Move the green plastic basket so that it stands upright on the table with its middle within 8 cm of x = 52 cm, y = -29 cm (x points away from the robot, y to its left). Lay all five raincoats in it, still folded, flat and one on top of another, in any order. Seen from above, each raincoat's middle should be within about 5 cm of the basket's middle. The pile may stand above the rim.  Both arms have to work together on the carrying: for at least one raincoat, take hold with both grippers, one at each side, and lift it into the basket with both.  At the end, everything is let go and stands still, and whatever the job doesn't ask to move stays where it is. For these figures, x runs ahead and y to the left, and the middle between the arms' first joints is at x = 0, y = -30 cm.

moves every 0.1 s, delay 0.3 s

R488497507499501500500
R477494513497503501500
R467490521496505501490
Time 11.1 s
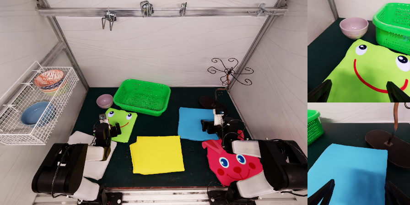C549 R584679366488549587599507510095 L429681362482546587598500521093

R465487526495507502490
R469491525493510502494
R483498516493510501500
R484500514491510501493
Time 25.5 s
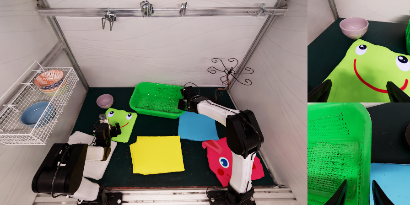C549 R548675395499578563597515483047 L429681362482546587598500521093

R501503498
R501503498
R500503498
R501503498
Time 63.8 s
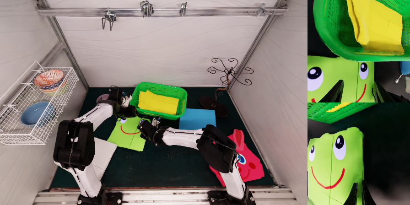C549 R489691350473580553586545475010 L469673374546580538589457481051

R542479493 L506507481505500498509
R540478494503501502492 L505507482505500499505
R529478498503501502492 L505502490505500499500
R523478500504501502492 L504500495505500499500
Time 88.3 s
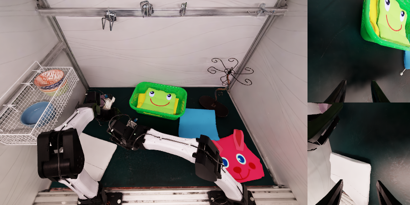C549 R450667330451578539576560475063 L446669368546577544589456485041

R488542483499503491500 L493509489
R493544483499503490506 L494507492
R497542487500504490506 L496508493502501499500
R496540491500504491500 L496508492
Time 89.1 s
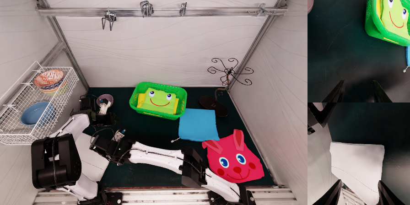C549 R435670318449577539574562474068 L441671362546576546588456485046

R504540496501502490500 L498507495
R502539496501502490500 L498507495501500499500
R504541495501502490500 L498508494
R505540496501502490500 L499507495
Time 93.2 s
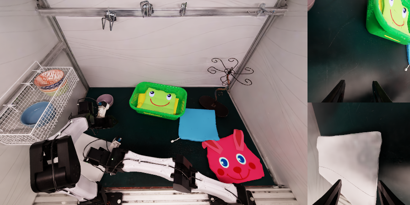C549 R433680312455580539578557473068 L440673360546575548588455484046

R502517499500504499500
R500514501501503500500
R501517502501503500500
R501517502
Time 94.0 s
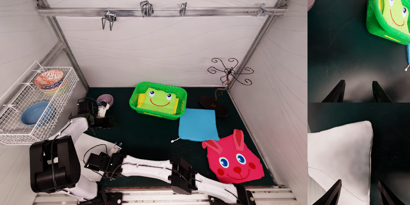C549 R434689309459582539579554472068 L440673360546575548588455484046

R499510502
R500514502
R500512502
R500512502
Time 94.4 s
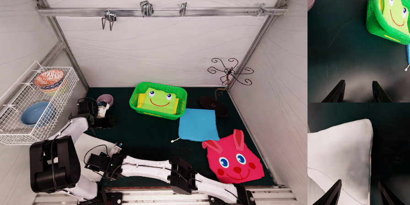C549 R434689309458582539579555471068 L440673360546575548588455484046

R500500500500500500500
R500500500500500500500
hold
hold
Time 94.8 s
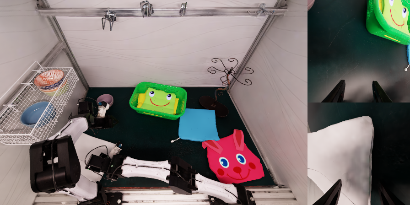C549 R432690309456580540577557472068 L440673360547575548588455484046

hold
R499503502500501499460
R497505503500502499460
R498506503500502499460
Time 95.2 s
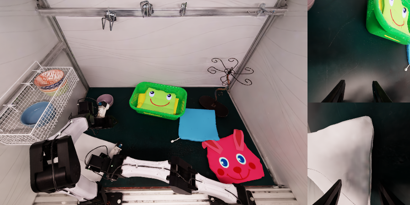C549 R433690309456580540578556472068 L440673360547575548588455484046

R501515503500502498471
R504521502500502497481
R503522502500502497492
R503522502500502497492
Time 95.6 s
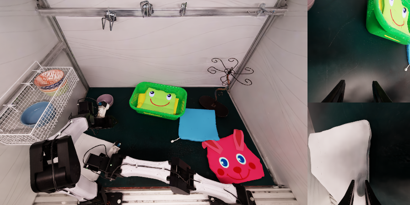C549 R431688310455580540577558472015 L440673360547575548588455484046

R503521502500502497492
R503517502
R502513502
R502512502
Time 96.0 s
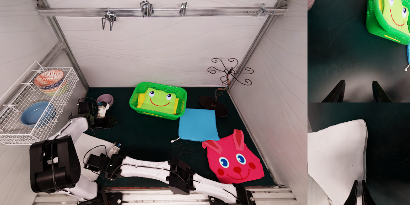C549 R431690310456580540578556472009 L440673360547575548588455484046

R502513502
R502512503
R502512502
R503511502
R503511502
R503510501
R503510500
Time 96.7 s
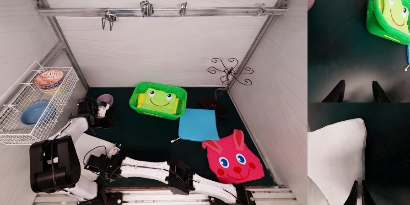C549 R431691310456580541577557472009 L440673360547575548588455484046

R504509499
R504509499
R504509498
R514505500 L506505493
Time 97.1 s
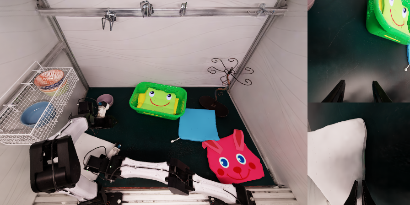C549 R431691310456579542577558471009 L440673360547575548588455484046

R525500501499497498493 L512509486
R538496503499496497493 L513511479502499500507
R550492505498495495493 L511503480505499501507
R548490508498495495493 L507495487509499502500
R548488509498494495493 L502493490509499502500
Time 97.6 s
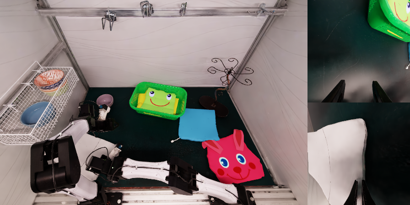C549 R434691309453577543574561473009 L442679354547577543587453488049

R548486510498494496493 L499495489508499502500
R545485508499494497493 L497495489507499501500
R547484507499493497493 L494495487507499501507
R546482507499493499493 L490494487507499501507
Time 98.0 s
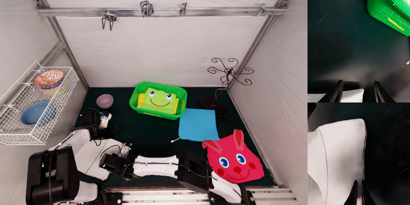C549 R446691311453578541577559474009 L444680347547576545588453488052

R542481505499493499493 L492493488507500501500
R543480506499493500493 L492492486507501501500
R542480506499492500493 L491493483507502500500
R539480504499493501493 L491494483506502500500
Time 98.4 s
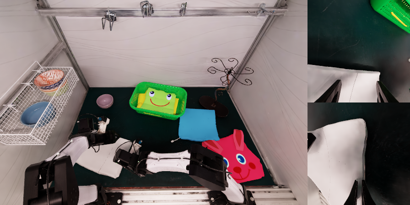C549 R460691314454580538579557477009 L442682341545576548588454490059

R539479505500493502493 L491495481505503500506
R538479504500493502493 L492495482504504500506
R536478503500492503493 L492495482504504499500
R523478502500493503493 L497495487504505499500
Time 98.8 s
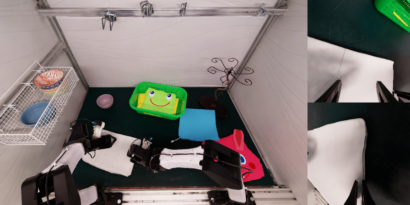C549 R473691316455582536581554479009 L437682336543574552589455491060

R517478502501494504493 L499495488504505499500
R514478500501494504493 L500494489504505499500
R516478500501494504493 L498493490504504500500
R515478501501495504493 L499493492504504500500
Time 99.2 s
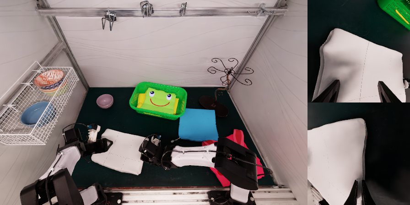C549 R485691317454583533583553481009 L433682331542574553589455492064

R511478500501495504493 L500494493503504500500
R508478500501496504493 L501494494503503499500
R508478500501496504493 L500494495503503499500
R508478500501496504493 L500493496504503499500
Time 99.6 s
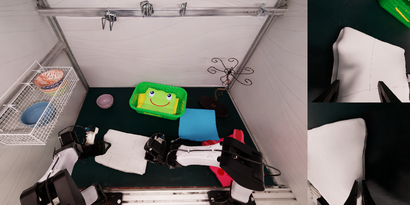C549 R490691318454583532583553483009 L431682328543574553589455491064

R509478500501496504493 L500493496504503499500
R506478500501496505493 L501493498504503499500
R503478499501497505493 L503493499504503500500
R501478499501497505493 L504492501504503500500
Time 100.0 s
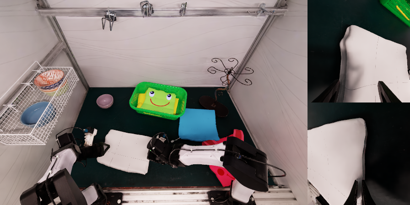C549 R493691318453583531583553484009 L429682326543574552589455491064

R499478499501497505493 L504493501504502500500
R499478499501497505493 L503493502504502499500
R499478499502497504493 L503493501504502499500
R498478499502498504493 L503495501503502499500
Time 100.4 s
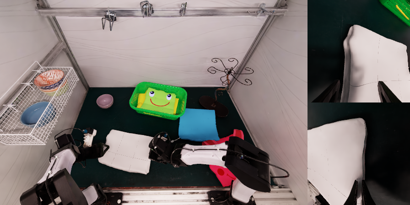C549 R494691318453583531583553484009 L429682326543574552589455490064

R496481499502498504493 L502496501
R496488499501498503493 L501498501
R496495499
R496498500
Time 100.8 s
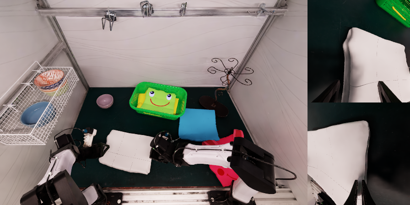C549 R495688318452582531583554485009 L430681326544572554588455488064

R496498500
R497498500
R497498500
R497498500
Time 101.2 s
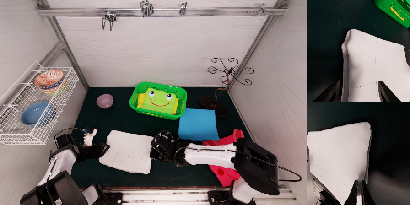C549 R495686318451581531582555486009 L430680326545571554588454487064

R497498501
R497498501
R498498501
R497498501
R498498501
R498498502
R498498502
R498498501
R498498501
R498498501
R499498501
R499498501 L502501502
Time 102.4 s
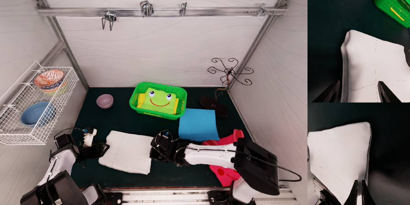C549 R494686318450581530582555487009 L430680326545571554588454487064

R499499502 L504502504
R499499501 L505503505
L506505506500499501500
L505508504
L504510503
L502510504499497501500
L501510504500497501500
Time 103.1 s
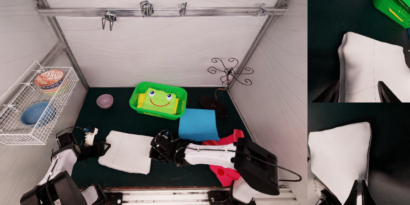C549 R494686318450581530582556487009 L432681327546571554588454486064

L500511503
L499513502
L498513502
L499513501
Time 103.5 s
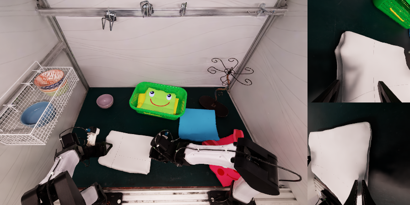C549 R494686318450581530582556487009 L433682328545570555588453488064

L499513501
L499513501
L499514501
L499513501
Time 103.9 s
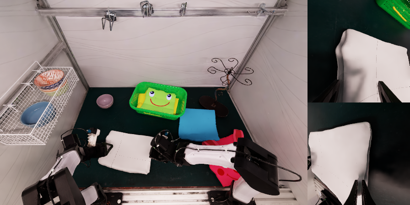C549 R494686318450581530582556487009 L433685328545570555587453489064

L499513500
L500514498
L501516497
L502516496
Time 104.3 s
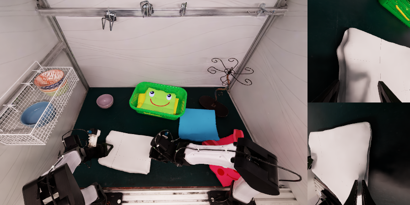C549 R494686318450581530582556487009 L433687329544570556588454488064

L500500500500500500500
L500500500
hold
hold
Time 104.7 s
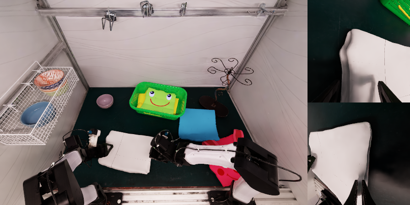C549 R494686318450581530582556487009 L432689330543570557589455488064

L504500497498501500460
L506500495497501500460
L509500493496501499460
R497498501 L514503491495502496474
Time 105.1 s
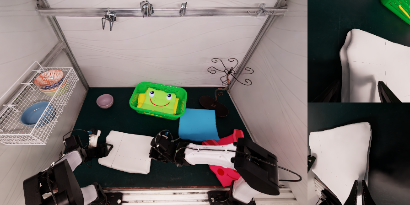C549 R494686318450581530582556487009 L431690330542570557589456488047

R497497501 L516508491495503494483
R496497501 L517510490495503493492
R496497501 L517509490495504493492
R496497501 L518507489495504493492
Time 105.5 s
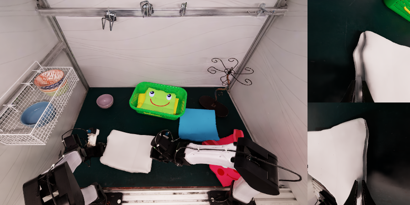C549 R495687318451582530583554486009 L429689331537572559592461490009

R496497501 L518506489496504493492
R496497501 L518506489496504493492
R496497501 L518506489496504493492
R496497501 L517506489496504493492
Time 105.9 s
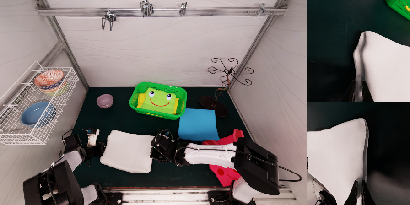C549 R495687318451582530583554486009 L429690332537572559591461490009

R496497502 L517506489496504493492
R496497501 L517506489496504493492
R499493503 L517497491496504493492
R501490505 L517489494496504493492
R505483508 L517475498496504493492
R507476510 L517463502496504494492
R507478508 L514470501497504495492
R512473510501500498493 L512468504497503496492
R520474511500501495493 L511467506496502497492
R526468516499502492493 L512457513497501498492
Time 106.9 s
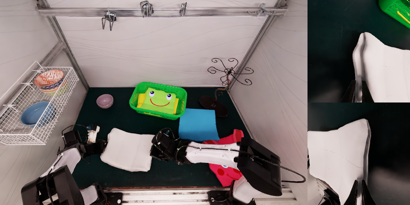C549 R493680321446578531579560487009 L432680334541571557590458487009

R530462520500502492493 L512451518
R533460523499503491493 L511451521498500500492
R537462523499503489493 L510451524
R541465527498504488493 L510453529497498502492
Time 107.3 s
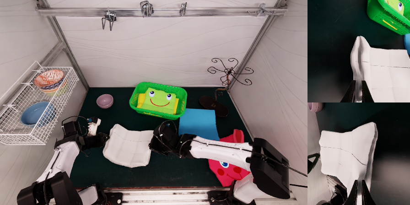C549 R493668326442575531576564488009 L437669338547570554587454484009

R543466529498504488492 L511457533496497502492
R547470533498504488493 L513461538497497502492
R548474537498504488493 L514464542497496502492
R546488536497504487493 L513474541497496502492
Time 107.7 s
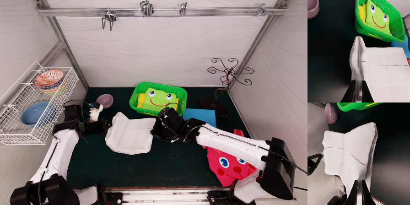C549 R497650336442574534575565488009 L443651349549569554586454480009

R542502535496504487493 L512482539497496502492
R540512532495504487493 L510488536498496502492
R539516533496504488493 L510493536498496503492
R538514535497504489492 L511495539500497503492
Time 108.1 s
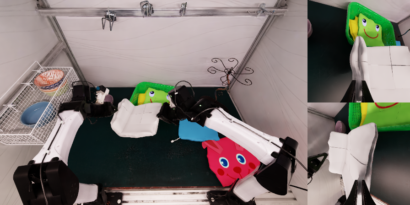C549 R505636349442573537575566489009 L450640363551568553586453478009

R537514537498504490492 L511497541501497503492
R537515538498504491493 L511500542502497502492
R537517539499505491492 L511500543503497502492
R537518539499505492492 L512499544504497502492
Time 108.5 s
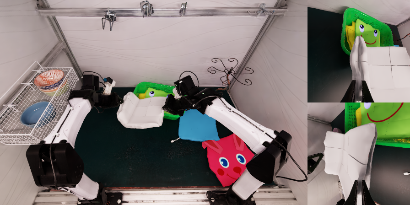C549 R511636358445575537577563487009 L456639373551569551585453478009

R537517540499505492492 L513499545504498503492
R537517541499505493492 L513499546504498503492
R536516541499505493492 L512499546504498502492
R536517539499505493492 L512501544503497502492
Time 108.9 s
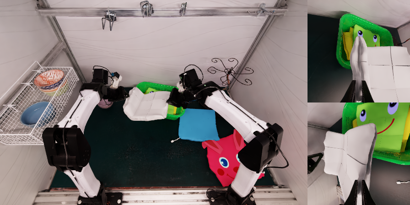C549 R518638370446575538577562487009 L462641386552569551585452478009

R535517537499505493493 L511502541503497502492
R533517532498504493492 L510502536502497502492
R529516525497504493492 L506502528501497502492
R527516520496504494492 L503503523500497503492
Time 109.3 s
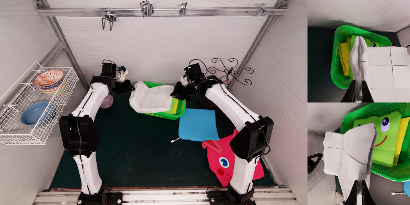C549 R525639385448574542578562487009 L470642402553566553585453475009

R525517516496504494492 L501504519499497503492
R524518514495504494493 L500505517499497503492
R523518512495503494492 L500506514499497503492
R522518509495503495493 L498507511499497503492
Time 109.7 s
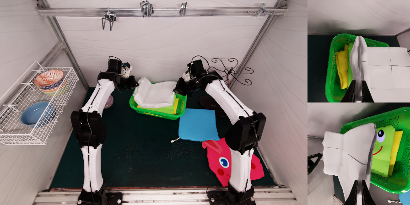C549 R529640393449574543578561488009 L474642410553565554584453474009

R522518508495503495492 L498505510499497502492
R522517507495504495492 L498504510500497502492
R521517509495504495492 L498503511500497502492
R520517508495504495493 L498504511500498503492
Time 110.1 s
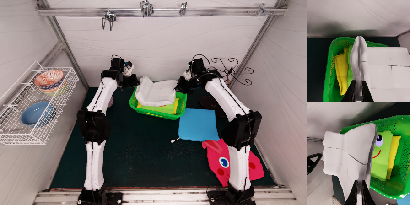C549 R530641396449574543578561488009 L475643413553566553585454474009

R519517506495504495492 L497504508500498503492
R518517502494504495492 L495505505499498503492
R517516500494504495492 L494504502499497503492
R517515500495504495492 L494503503500497503492
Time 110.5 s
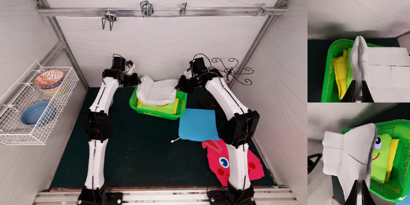C549 R532641398449574543578561488009 L476644416553566554584453474009

R517515500495504495492 L494503503500497503492
R517515500495504495492 L494503503501498503492
R516515500495503495492 L495502503
R512512501497503496492 L496502502
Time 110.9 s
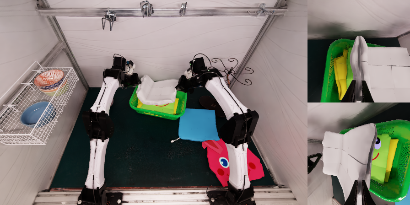C549 R532642399449575543578561487009 L476644416553566553585453474009

R507507501498502497492 L497501502
R504502501 L498500501
R502500501 L499496501
R501499502 L500496501
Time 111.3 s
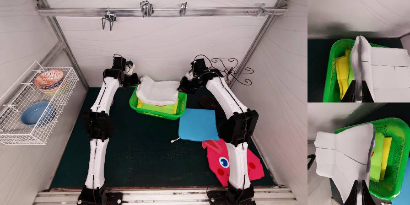C549 R535645398452578540580558483009 L475645416550568554586455476009

R501499502 L500496500
R500498502 L500497500
R500498501 L500497500
L500496499
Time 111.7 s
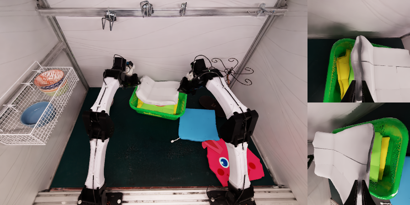C549 R536646398453579540580557482009 L475646417550568554586455476009

L501496499
L501496499
L500496499
L500496499
